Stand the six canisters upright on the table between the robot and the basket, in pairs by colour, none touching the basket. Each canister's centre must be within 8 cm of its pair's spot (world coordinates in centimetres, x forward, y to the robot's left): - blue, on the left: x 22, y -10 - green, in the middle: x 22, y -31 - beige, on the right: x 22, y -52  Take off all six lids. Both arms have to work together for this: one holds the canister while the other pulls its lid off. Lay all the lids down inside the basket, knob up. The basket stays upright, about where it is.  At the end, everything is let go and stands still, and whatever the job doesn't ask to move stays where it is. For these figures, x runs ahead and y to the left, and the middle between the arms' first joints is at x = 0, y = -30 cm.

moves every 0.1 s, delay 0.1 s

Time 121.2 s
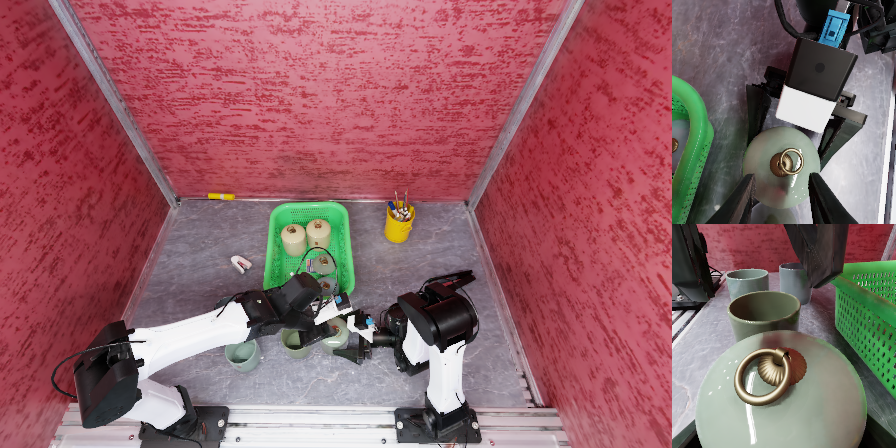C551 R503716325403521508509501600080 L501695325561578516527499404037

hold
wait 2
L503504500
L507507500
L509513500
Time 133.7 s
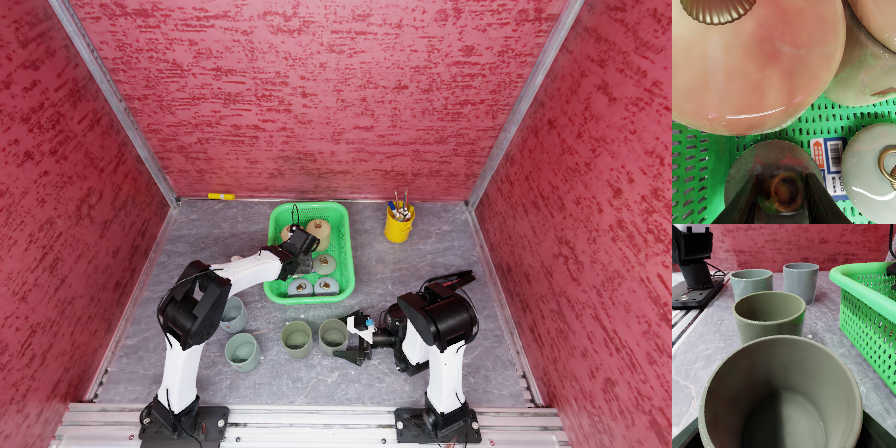C551 R503716324403522508508503600084 L472719387499583556600501500036

R498493501503499502500
R496489501505497503500
R496488501506497504500
R496488501505497504500
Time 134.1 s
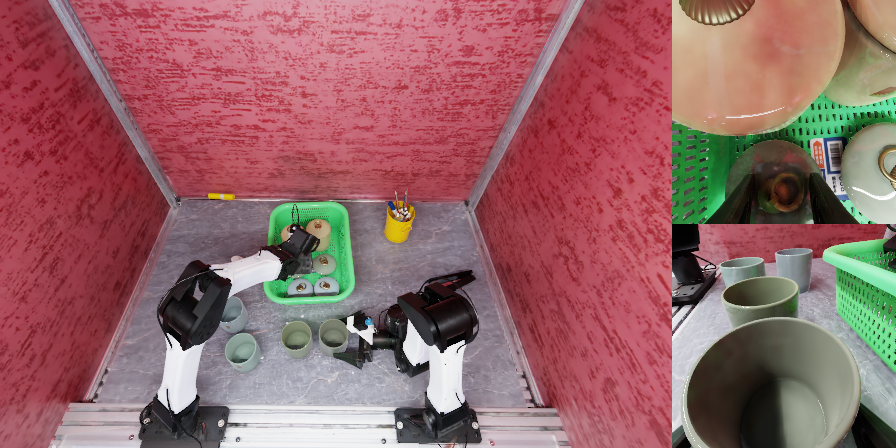C551 R504719324404525509511506599088 L472719387499583556600501500038

R505489499505497503500 L498493498501501500500
R513492497503497501500 L497485497502502500500
R525496495 L504472492503506500500
R533502490499498497500 L512457490505510499500
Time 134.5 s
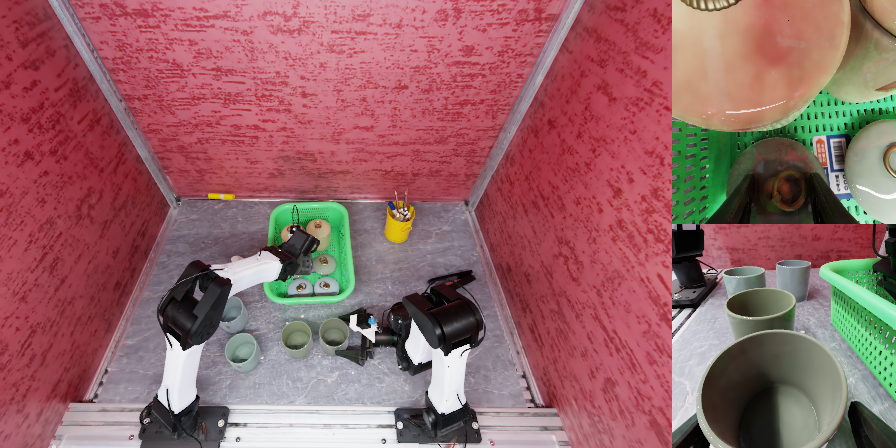C551 R506715326403522510511500599088 L471720387499583556600502499038

R526507487497497497500 L514455491505510498500
R527508484495497496500 L517455496505515497500
R531511483492497495500 L520462499503520497500
R538508489491501493500 L520467505502525497500
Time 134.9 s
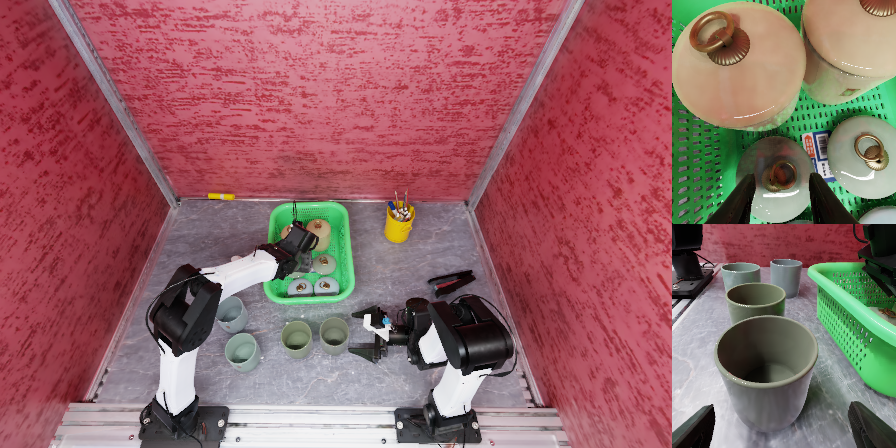C551 R516714327404524514513496599088 L473712386503581559599503490038

R538504492491502492500 L520465510502528496500
R537504489488504491500 L518463517504529495500
R537503488487506491500 L516465519504529495500
R536500491487507490500 L517470518503530496500
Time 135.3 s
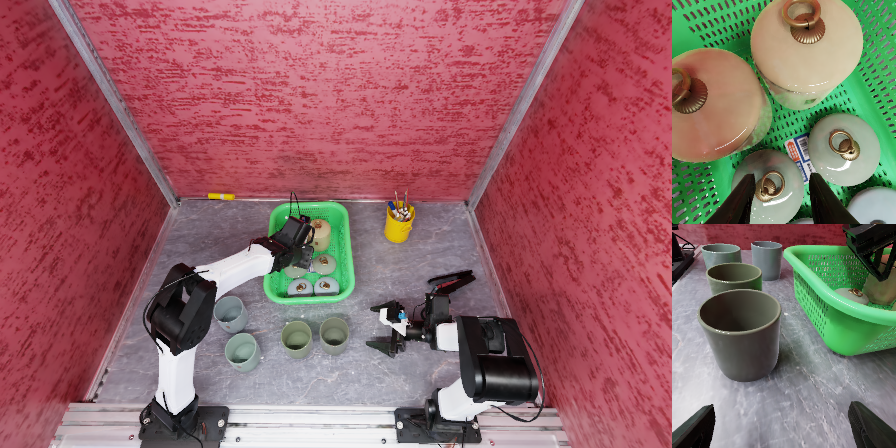C551 R529713332408532522521493598088 L476707390517581556595503467038

R533500493486508490500 L519476517502531496500
R532498496486509489500 L519484517500531497500
R532496499487510489500 L517490516499531498500
R531493500487510489500 L516491517498531498500
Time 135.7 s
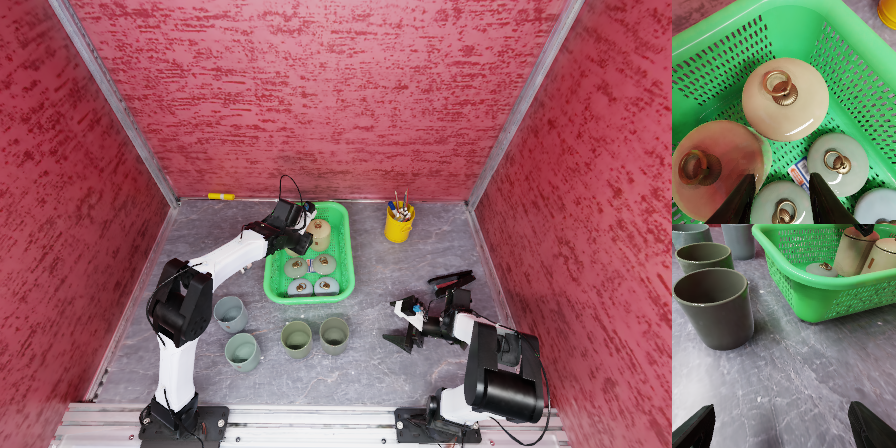C551 R541711335416543531532494595088 L479701398532578553583503445038

R531491502487510490500 L516490517498532497500
R531486501486510490500 L516490516498530497500
R532481500486509490500 L514492511498527497500
R523484496487507493500 L512495501497522497500
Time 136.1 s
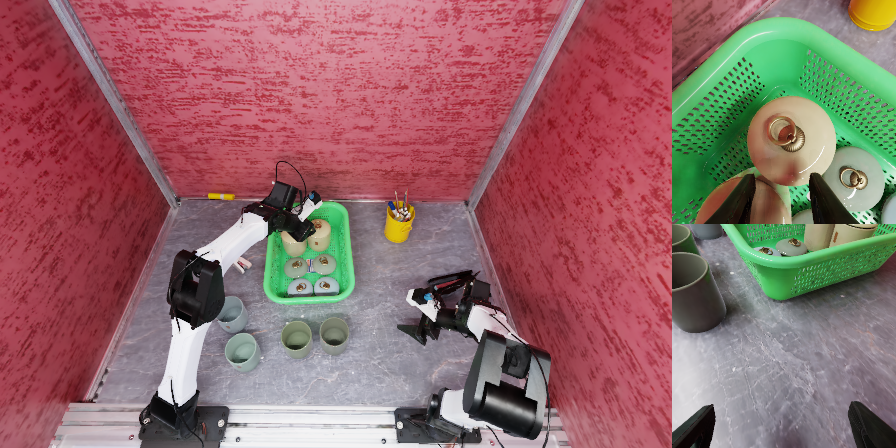C551 R553706340426555539542493590088 L482699408545578544567503426038

R523484495487505494500 L511496496496518497500
R523485494485505494500 L510495495496515497500
R519487494487503496500 L509493496497512496500
R521492496487502496500 L506494493497508496500
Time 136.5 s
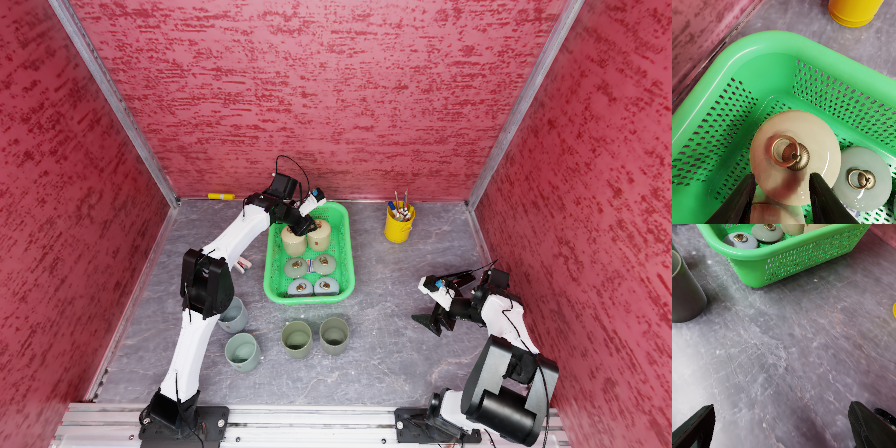C551 R562698344435564542548492587088 L484699411550578537556503417038

R521499494485502497500 L504496491496506496500
R517502493486501498500 L505494493497504496500
R517501495489500498500 L505493494498504496500
R514503494489499499500 L506493496499503496500
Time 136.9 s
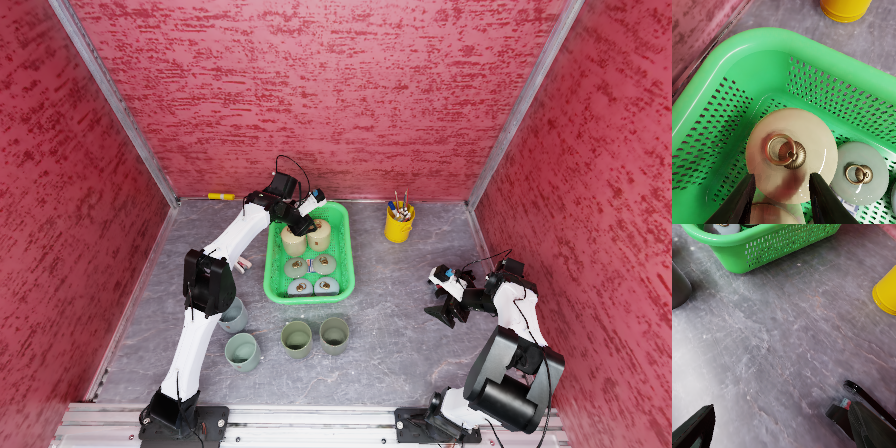C551 R570695346441570540550494586088 L484700410551579533553502415038

R514504495490500499500 L505493497499502496500
R512504495490500499500 L503495498499502497500
R506504493491499500500 L502496499
R505503494492499501500
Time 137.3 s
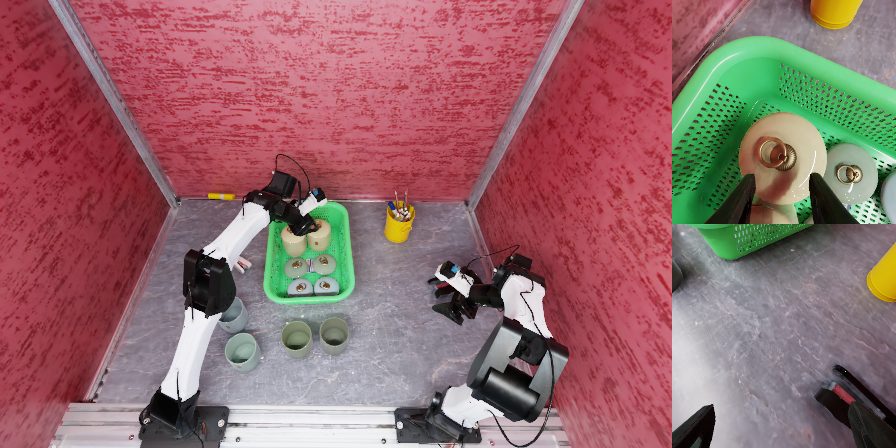C551 R575695348444574538551494586088 L485698410555578531551499414038

R504504494492499502500 L500502500
R505503494492500502500 L500504500
R505503494492500502500 L500503500
R505503494492500502500
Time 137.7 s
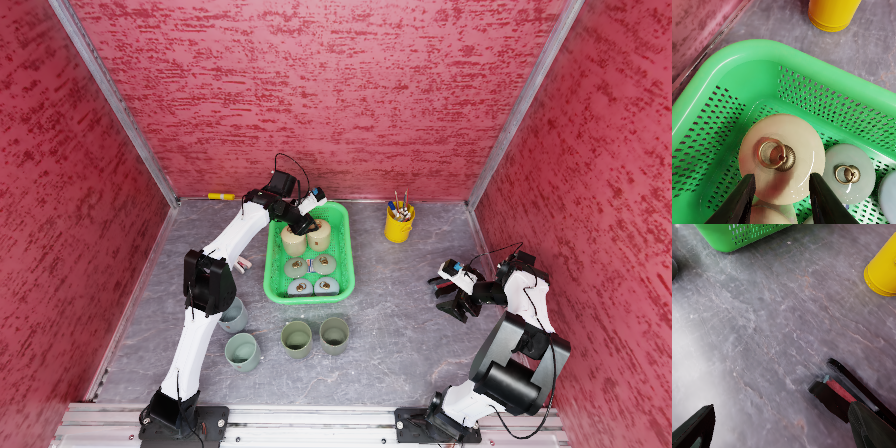C551 R578695349445575537550494586088 L485698409555577530550498414038

R503503494492500502500
R500504493493500503500
R498504492493499503500
R497504491493499503500
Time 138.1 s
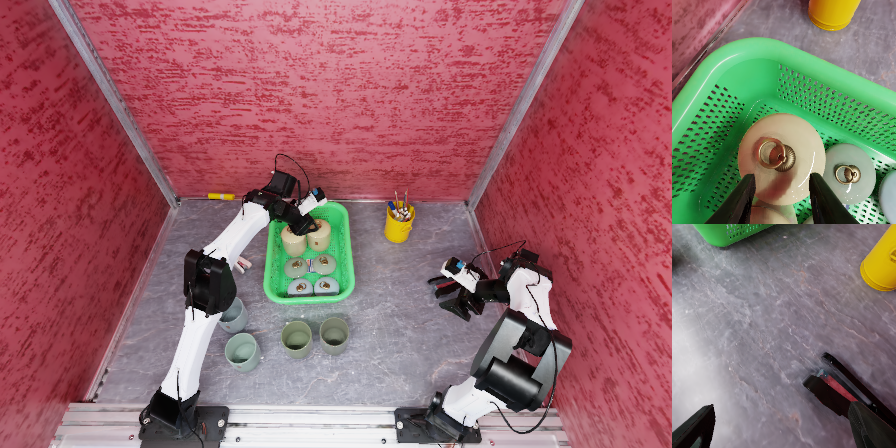C551 R580695349447576536551494586088 L485698409555578530550498414038

R497503491493500503500
R496503492493500504500
R496503492494500504500
R497503493495500503500
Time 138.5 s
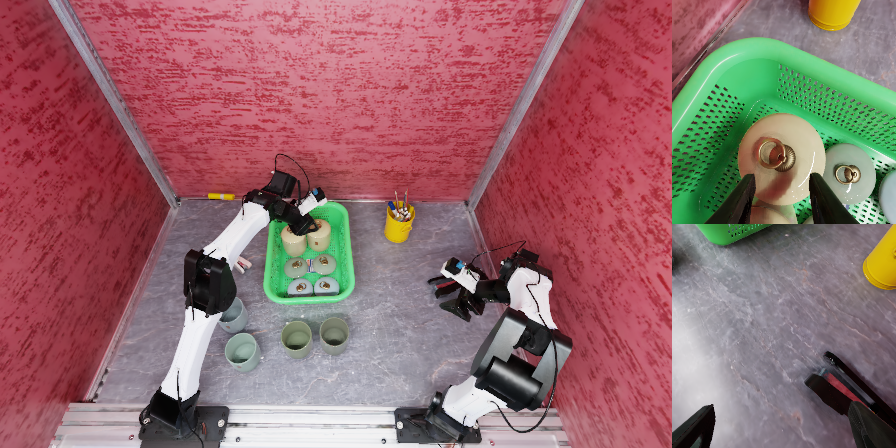C551 R580695349446577535550496586088 L485698409555578530550498414038

R497502494496500502500
R498500496
R499500498
hold
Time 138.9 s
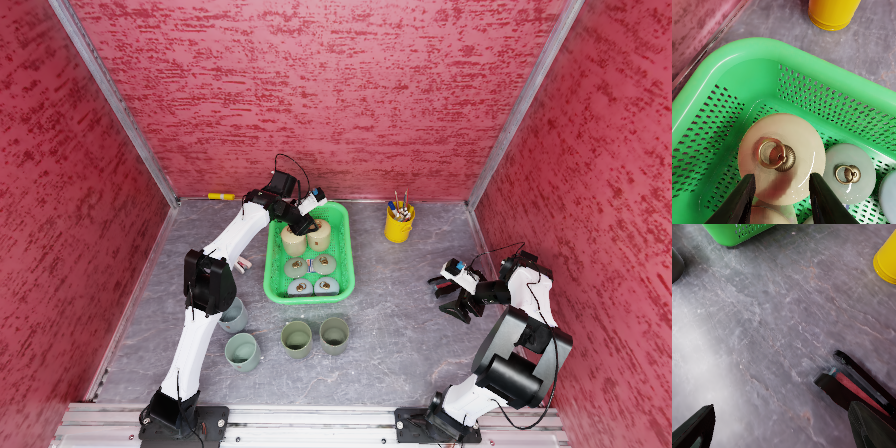C551 R579696347445577532550501586088 L485698409555578530550498414038

hold
hold
hold
L500498501
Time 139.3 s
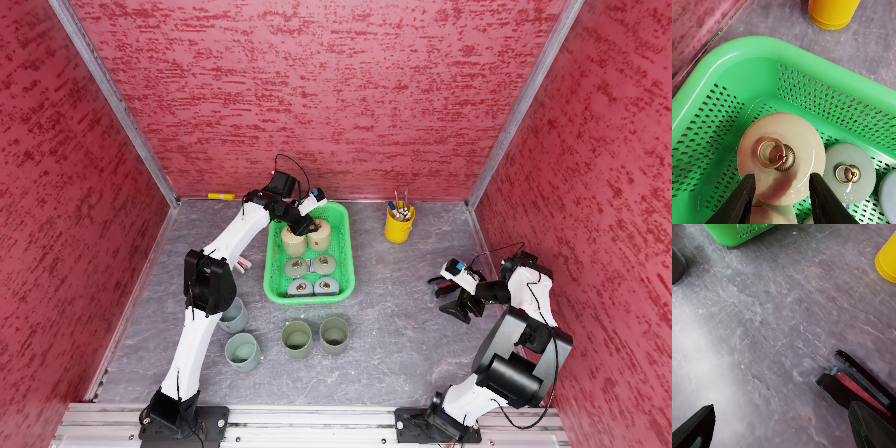C551 R579696347444577531550501586088 L485698409555578530550498414038

L500498501
L500498501
L500498501501499500540
L500498501501499500540
L500497500501500500532
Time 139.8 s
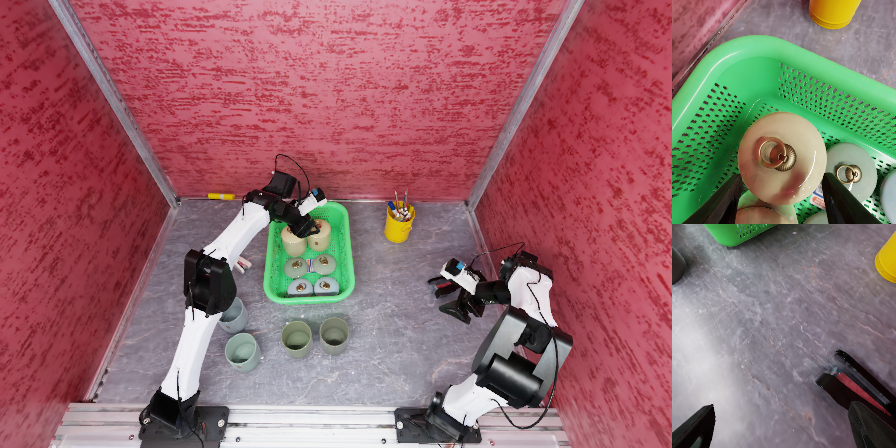C551 R579696347444577531550501586088 L485699409555578530550498414067

L500495500501500500511
L501495500501500499506
L501494500
L501495500
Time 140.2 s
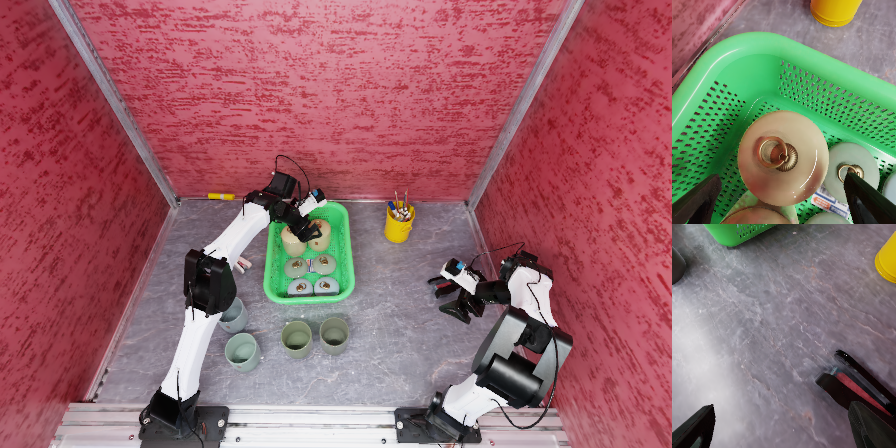C551 R579696347444577531550501586088 L485699410555578531551498414088

L500495499
L509498500
L518501501500501500500
L519507504
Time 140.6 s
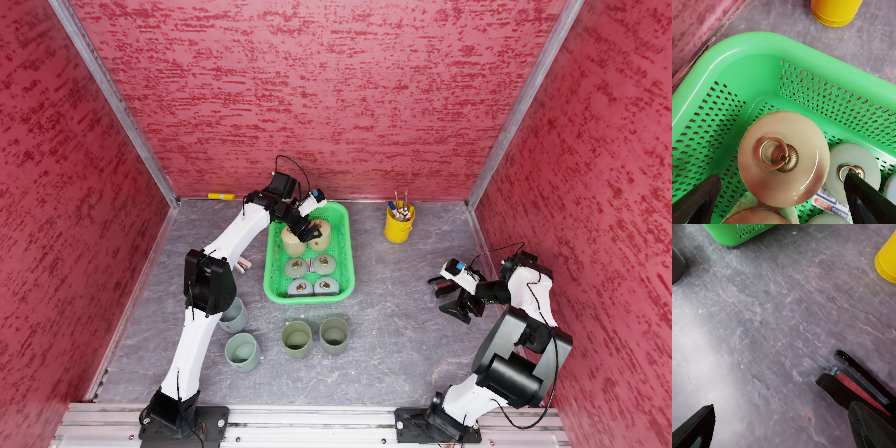C551 R579696347444577531550501586088 L485699410555578531551499414088

L518518505
L512538501495500502500
L506546503494499502500
L502544504494498502500
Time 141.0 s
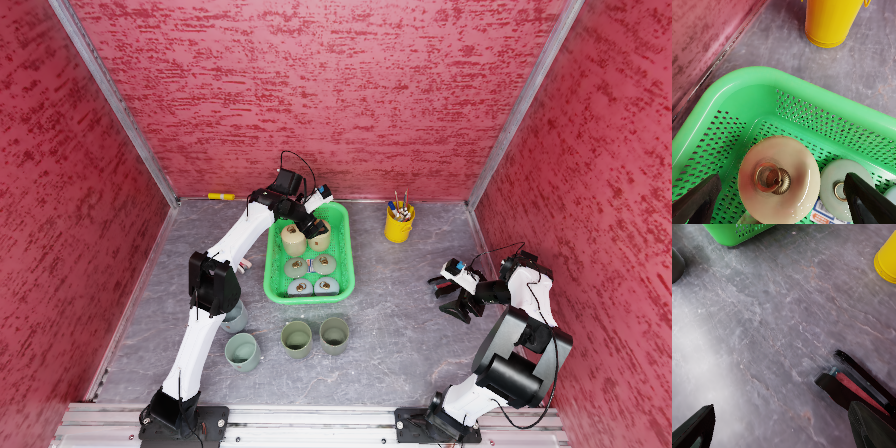C551 R579696347445577532550501586088 L490696411557575534549502413088

L500538504495498502500
L499535504496499501500
L498536503496499501500
L498538502495499502500
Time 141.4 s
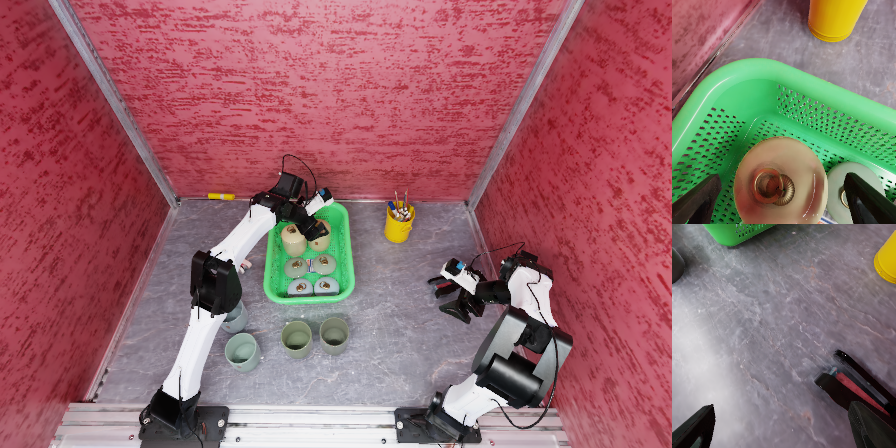C551 R579696347445577532550501586088 L490700412556576533549502413088

L499533502496499501500
L500525503497499501500
L499526502496499501500
L499524501496499501500
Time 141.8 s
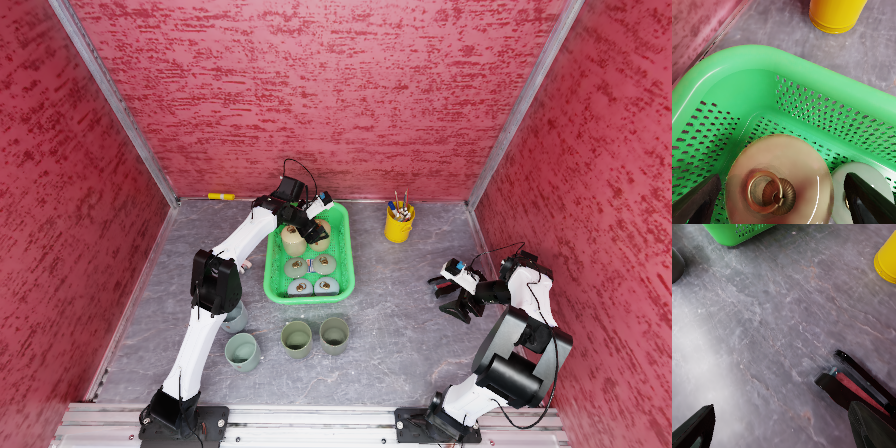C551 R579696347445577532550501586088 L490703412556576533549501413088

L499524501496499501500
L499524501496499501500
L499524500496499501500
L499524500496499501500
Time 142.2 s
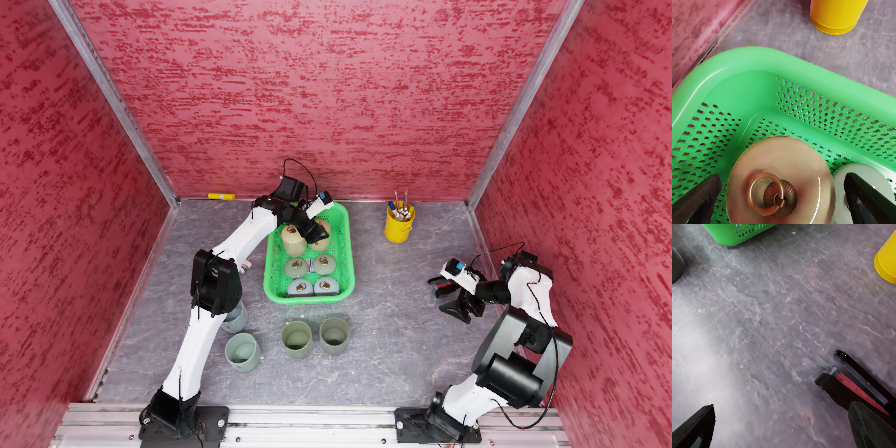C551 R579696347445577532550501586088 L490704412556576533549502413088

L499520499496499501500
L499511500
hold
L500495500
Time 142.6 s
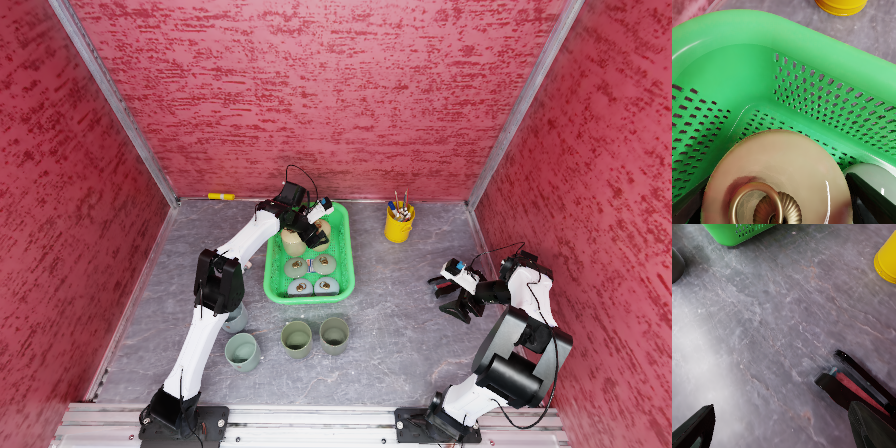C551 R579696347445577532550501586088 L490710412555578530550498413088

L499494501
L499494501
L499494501
L499494501
L500494501
L500495500
L500495500
L500495500
L500495500
L500495500
L500495500
L500495500
L500495500
L500495500
R500500500500500500460 L500496500501500500460
R500500500500500500460 L500496500501500500460
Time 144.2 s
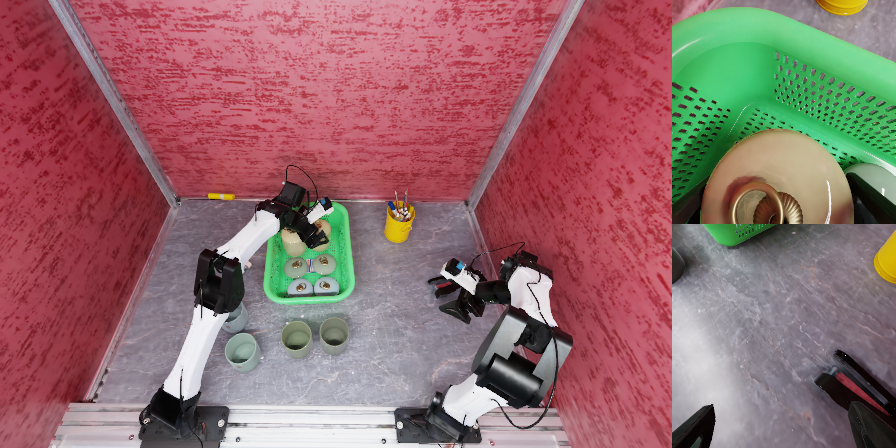C551 R579696347445577532550501586079 L490711412555578530550498414085

R500500500500500500468 L500496500501500500460
R500500500500500500489 L500496500501500500460
R500500500500500500494 L500496500501500500460
L500496501
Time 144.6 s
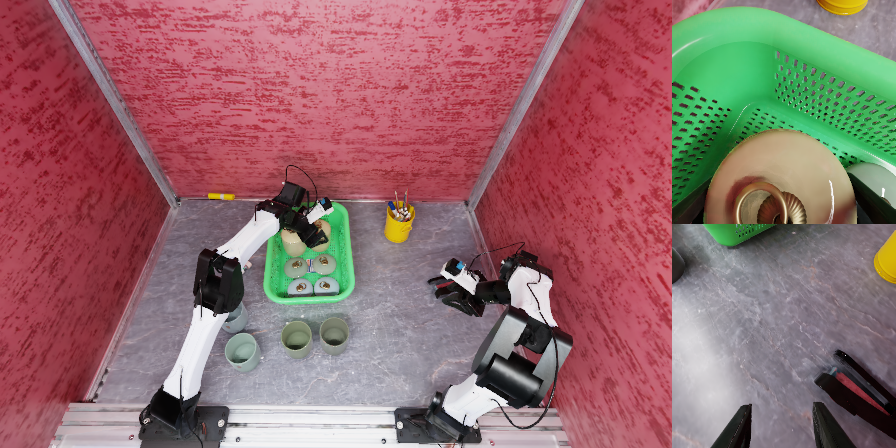C551 R579696347445577532550501586038 L490711412555578530550498414083

L501496501
L501496501
L505489503502500497490
L510481505504500494490
L513467504504500493490
L517452504505499492490
